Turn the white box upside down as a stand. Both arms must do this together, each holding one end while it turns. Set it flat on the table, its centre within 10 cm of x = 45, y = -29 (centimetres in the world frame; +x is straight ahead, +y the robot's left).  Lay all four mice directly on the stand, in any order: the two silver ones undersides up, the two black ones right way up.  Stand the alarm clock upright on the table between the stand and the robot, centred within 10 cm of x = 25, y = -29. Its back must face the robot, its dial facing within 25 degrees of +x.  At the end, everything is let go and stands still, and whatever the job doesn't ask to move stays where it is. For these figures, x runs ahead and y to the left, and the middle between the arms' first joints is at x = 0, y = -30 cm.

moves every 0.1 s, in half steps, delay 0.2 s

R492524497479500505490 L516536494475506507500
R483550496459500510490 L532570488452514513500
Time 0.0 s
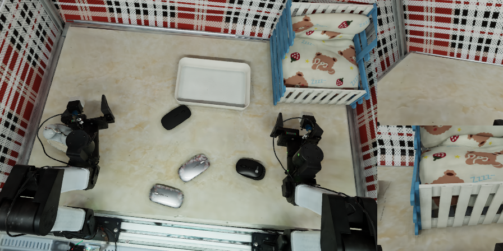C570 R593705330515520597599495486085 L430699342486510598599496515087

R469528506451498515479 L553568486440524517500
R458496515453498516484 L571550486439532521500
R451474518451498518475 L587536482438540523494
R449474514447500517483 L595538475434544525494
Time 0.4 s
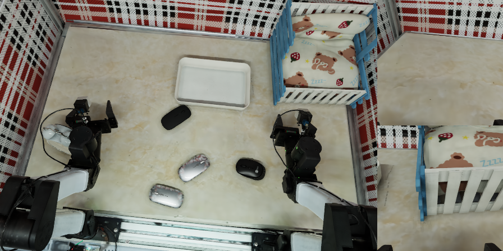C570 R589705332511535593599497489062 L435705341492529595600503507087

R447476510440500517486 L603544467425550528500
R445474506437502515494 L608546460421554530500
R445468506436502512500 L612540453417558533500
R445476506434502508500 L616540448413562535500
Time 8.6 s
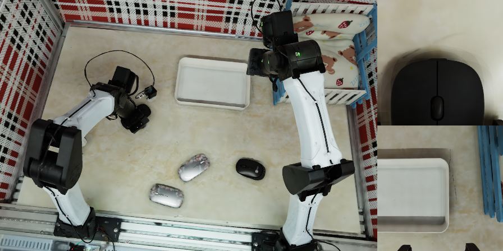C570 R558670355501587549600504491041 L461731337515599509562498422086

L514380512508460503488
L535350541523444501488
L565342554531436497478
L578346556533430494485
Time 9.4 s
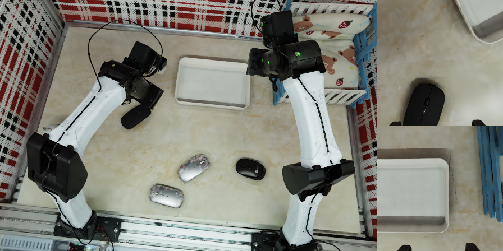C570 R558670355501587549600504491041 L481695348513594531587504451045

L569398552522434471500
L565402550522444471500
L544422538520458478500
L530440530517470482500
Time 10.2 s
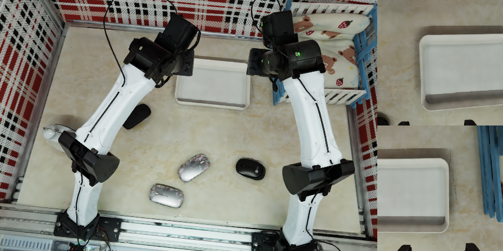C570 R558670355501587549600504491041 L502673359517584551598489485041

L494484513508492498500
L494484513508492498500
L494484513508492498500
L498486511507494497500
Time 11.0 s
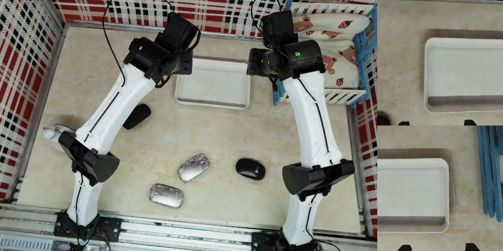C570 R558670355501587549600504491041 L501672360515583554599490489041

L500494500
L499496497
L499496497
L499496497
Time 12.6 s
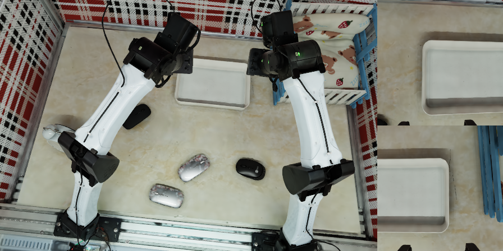C570 R558670355501587549600504491041 L501672360516582554599489489041

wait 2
R494524515498496506500 L507526515496504495500
R491550530495490514500 L514552529492508490500
R500598539485490519500 L507596539484510491500
R508640542475490519500 L496626548477508491500
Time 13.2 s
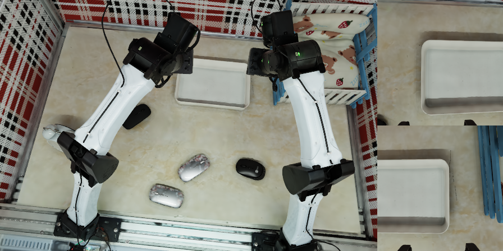C570 R557671356499587550600506492041 L502674361518583553598487487041

R525670544468492519495 L490656554471508492495
R529676542466494521495 L491678555467508495495
R525666544474496521500 L493690553467506495500
R523654545479498520500 L494686551470504494500
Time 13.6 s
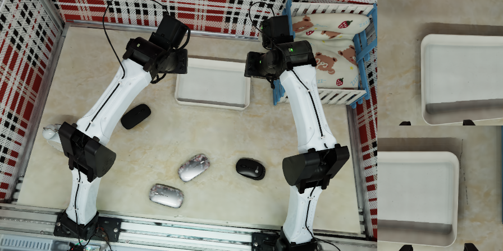C570 R560696363488593535599515493036 L498694369522588541597481488036

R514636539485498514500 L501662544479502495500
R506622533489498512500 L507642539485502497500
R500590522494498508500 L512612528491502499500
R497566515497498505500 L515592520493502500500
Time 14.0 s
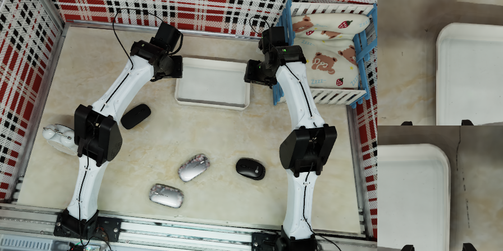C570 R562717368483595526598519491036 L496715374523592532597479491036

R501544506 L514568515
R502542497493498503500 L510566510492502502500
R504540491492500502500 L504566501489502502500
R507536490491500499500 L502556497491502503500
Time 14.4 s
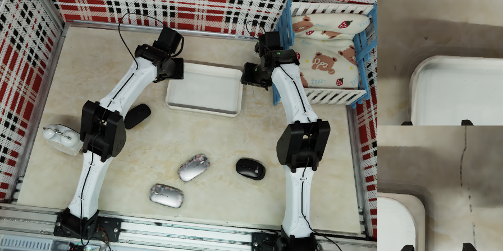C570 R560722371480594527597523492036 L498721377525591533597477490036

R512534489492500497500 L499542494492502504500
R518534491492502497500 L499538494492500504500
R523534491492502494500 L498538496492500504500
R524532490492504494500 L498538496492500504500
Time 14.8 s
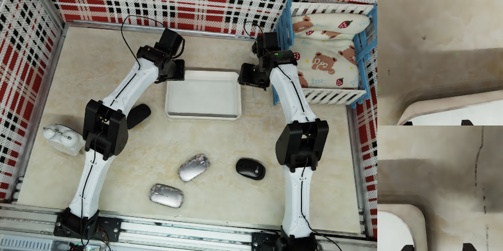C570 R558722370477594527597525494036 L498723377525592531597477490036

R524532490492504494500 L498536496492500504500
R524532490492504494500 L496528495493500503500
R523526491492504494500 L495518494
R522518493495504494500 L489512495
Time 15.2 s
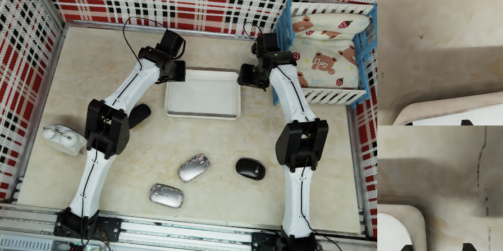C570 R558724370477594526597525494036 L500726377526592529597476489036

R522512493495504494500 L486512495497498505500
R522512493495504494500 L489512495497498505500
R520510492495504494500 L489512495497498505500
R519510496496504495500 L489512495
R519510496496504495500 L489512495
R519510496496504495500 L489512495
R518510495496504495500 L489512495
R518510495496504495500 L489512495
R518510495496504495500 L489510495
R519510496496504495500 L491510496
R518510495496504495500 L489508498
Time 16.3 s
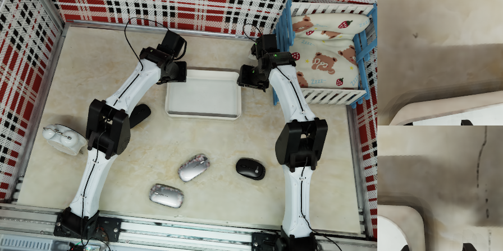C570 R558725370477594526597525494036 L500726377526592529596476489035

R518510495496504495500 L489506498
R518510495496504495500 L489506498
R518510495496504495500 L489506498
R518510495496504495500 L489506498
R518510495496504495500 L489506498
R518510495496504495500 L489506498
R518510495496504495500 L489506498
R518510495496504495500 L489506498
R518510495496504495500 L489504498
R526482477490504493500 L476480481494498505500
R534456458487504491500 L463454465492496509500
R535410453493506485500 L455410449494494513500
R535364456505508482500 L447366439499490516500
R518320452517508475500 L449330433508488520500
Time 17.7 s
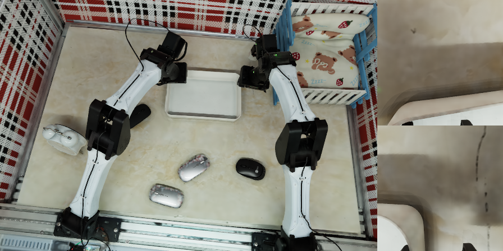C570 R559724367478595521597523494036 L500725374525593527597478489035

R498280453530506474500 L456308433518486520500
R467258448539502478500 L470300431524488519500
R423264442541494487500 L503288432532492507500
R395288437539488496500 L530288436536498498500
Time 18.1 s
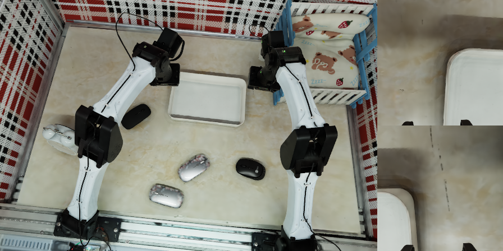C570 R569706360499597524599505487036 L488708363506596526600495496035

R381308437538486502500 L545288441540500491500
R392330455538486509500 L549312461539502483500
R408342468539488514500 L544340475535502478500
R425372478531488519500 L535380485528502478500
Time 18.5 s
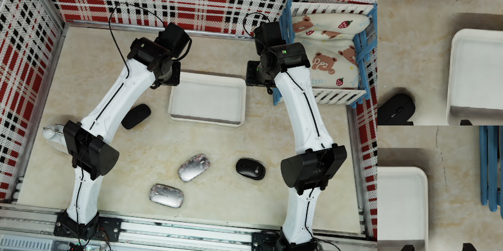C570 R559684353508593536599494491036 L491685354499593537600503495035

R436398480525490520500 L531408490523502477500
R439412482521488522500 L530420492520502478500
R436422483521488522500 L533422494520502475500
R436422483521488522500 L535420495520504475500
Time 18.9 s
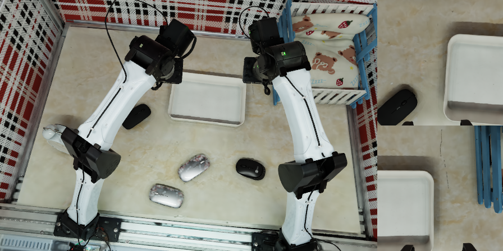C570 R559680352510592539599493490036 L490681354498592539600504495035

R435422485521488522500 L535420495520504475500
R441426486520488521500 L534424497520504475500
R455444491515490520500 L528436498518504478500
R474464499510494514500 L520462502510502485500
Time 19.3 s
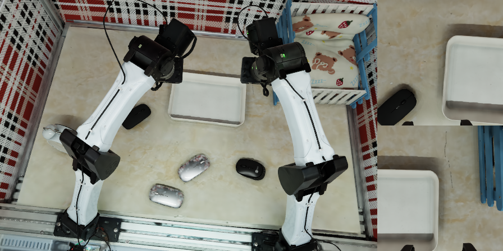C570 R554674350506590543600497493036 L492676353502590543600500495035

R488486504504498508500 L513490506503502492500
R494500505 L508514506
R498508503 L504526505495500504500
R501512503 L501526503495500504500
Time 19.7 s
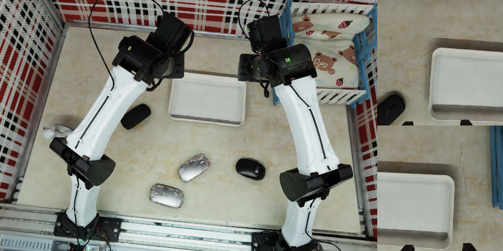C570 R551668350499588548600504495036 L494668353510586549599492494035

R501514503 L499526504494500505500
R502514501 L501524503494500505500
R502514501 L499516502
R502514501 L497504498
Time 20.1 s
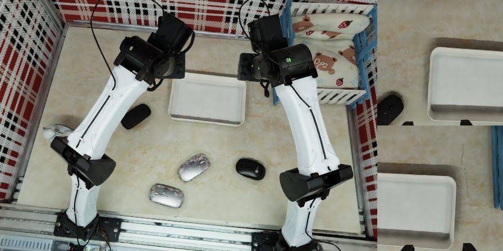C570 R550668350498587549600505495036 L495671353509587548600493494035

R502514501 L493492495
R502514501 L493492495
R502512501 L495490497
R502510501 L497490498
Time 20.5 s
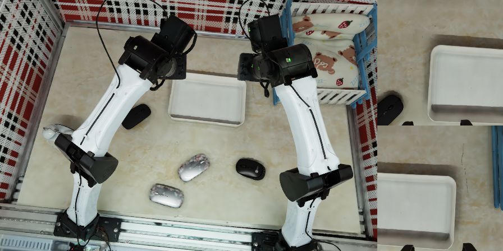C570 R550669350498588548600504495036 L495673353508588546600494494035

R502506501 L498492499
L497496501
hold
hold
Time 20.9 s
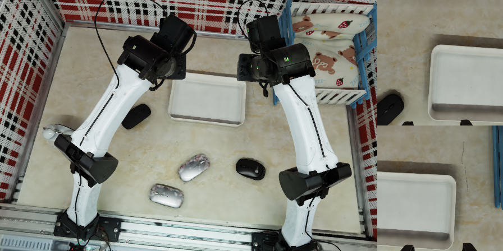C570 R550670350499588547600504495036 L495672353508588547600494494035

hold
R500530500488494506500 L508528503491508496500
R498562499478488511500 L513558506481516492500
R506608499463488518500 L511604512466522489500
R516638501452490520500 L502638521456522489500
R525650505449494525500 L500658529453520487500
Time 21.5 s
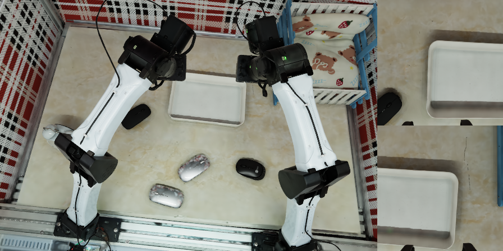C570 R550677350496592540600506498036 L495677353512591540599491490035

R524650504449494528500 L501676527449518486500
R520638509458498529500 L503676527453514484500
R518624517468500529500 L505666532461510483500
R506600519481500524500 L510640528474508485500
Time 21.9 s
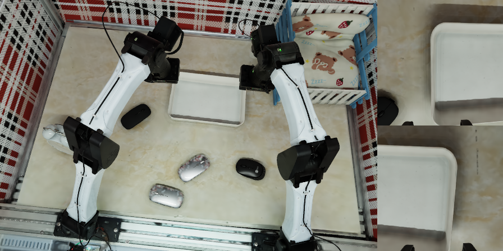C570 R557704352488598513599513493036 L491701358517597516598485489035

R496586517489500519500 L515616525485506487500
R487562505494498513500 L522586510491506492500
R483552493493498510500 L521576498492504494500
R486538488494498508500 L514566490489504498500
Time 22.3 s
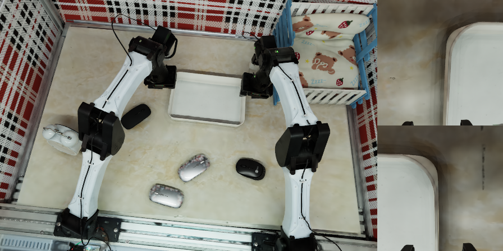C570 R558722354481598503598519490036 L491720362521598506597480490035

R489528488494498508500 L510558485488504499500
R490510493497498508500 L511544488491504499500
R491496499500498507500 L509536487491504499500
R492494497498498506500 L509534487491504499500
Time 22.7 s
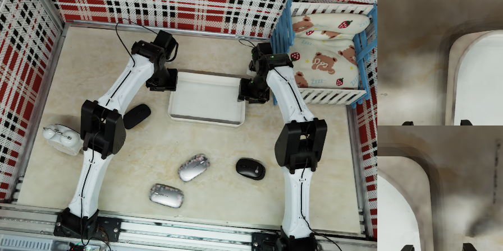C570 R558727353481598501598519489036 L491724362521598504597480490035

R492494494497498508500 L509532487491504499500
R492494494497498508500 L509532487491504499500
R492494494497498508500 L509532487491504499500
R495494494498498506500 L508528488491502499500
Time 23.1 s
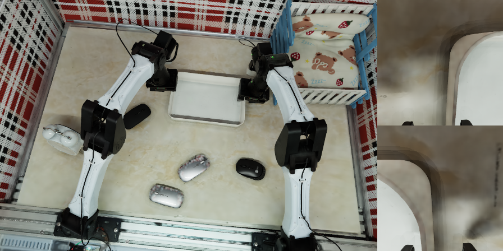C570 R558727353480598501597520489036 L491724362521598504597479490035

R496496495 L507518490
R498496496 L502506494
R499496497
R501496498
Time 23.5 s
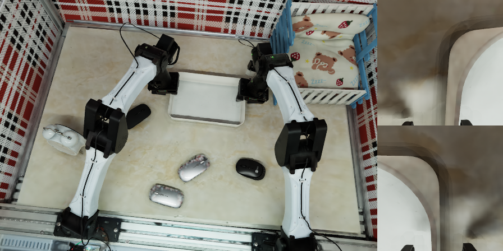C570 R557727353478598500597522490036 L493728360522598500597479490035

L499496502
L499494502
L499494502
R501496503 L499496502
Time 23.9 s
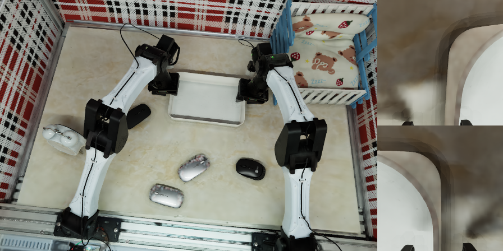C570 R557727352478597500597522490036 L493729360522598499597478490035

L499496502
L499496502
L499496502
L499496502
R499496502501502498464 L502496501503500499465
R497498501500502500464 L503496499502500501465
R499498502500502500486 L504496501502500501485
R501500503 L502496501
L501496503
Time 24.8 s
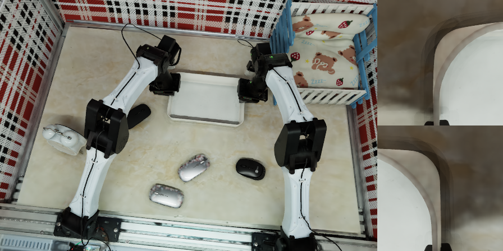C570 R556727352477597500597522490003 L494728359522598499597478489002

L498496503
R499500502 L496496502
R500500500 L496496502
R499494502 L495490504
R499488502501500498498 L495482507504498501499
R496468512511502498498 L499462516514498497499
R492450522523502499498 L502442526525498495499
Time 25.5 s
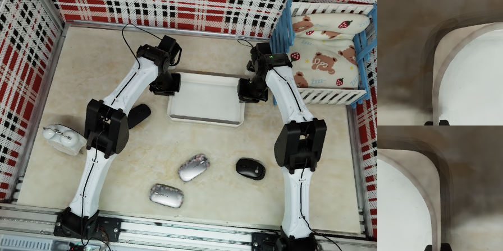C570 R556726352478598500597522490003 L494728359522598499597478489002

R485434519532504500498 L495422518535498495499
R479414510542504500498 L490402510542498492499
R473408501547506498498 L481400496547498491499
R470414498550506498498 L477408491548498490499
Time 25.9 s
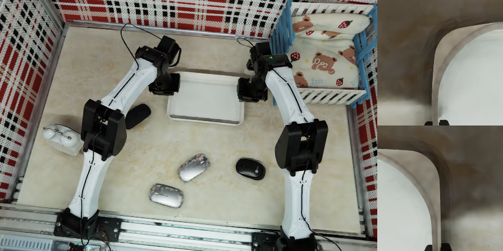C570 R555723351479598506597521492003 L492725358521597506597479489002

R467428499553504497498 L471430478542502492499
R469438503554504499498 L471448468532504495499
R483452515547506498498 L482462480524504497499
R489442526554504499498 L489464485517506497509
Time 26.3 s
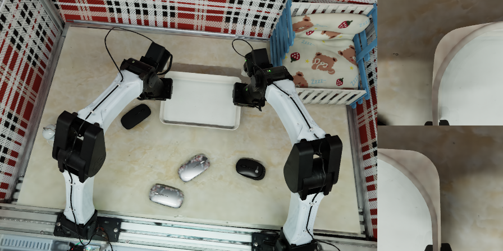C570 R549714344480596521598521496003 L486716351522595521597481486002

R492432536564502495498 L490462486510508500500
R497424537572502494498 L495460482506510499500
R497414539574502495498 L493456485505512503500
R500410542576502496498 L496454492505512503500
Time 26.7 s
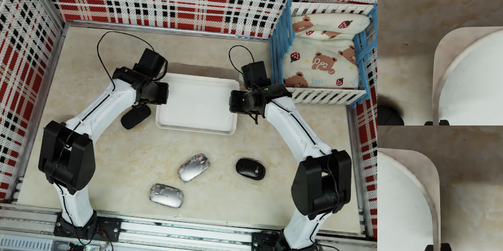C570 R547711342482590540598520500002 L485712348522594526597482482002

R499408543577504497498 L495452497505512506500
R499404543580504497498 L495450497505512506500
R499400540582504498498 L494452498507512507500
R500400539582504498498 L496456499509512508500
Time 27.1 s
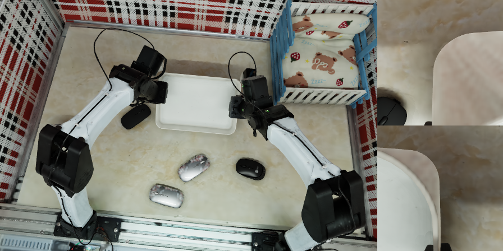C570 R547706342484577562599516505002 L484707348522594525596483479002

R499398536583504499498 L496456502509510508500
R500394532583504499498 L500452514517508507500
R501392530585504500498 L503450527525508505500
R501392523585504500498 L508448535539506503500
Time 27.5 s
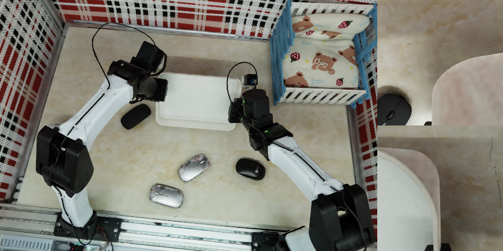C570 R547703343485561578599513509002 L484703349520594526596486476003

R500390517587504501498 L512440542552504499500
R499402509581502502498 L508436537562502494490
R496416502576500499498 L505438532566500492498
R494442501559498495509 L502444528566500492499
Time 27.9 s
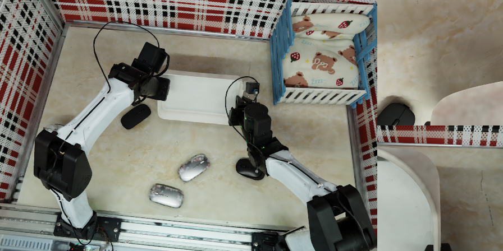C570 R549700344488539591599508509002 L486700351519589540596492472002

R495464497543498491500 L505446528566500492499
R501466496531500490500 L506438531569500492499
R503466495524502490500 L507428532575500493499
R502466497521502490500 L507422532578500493499
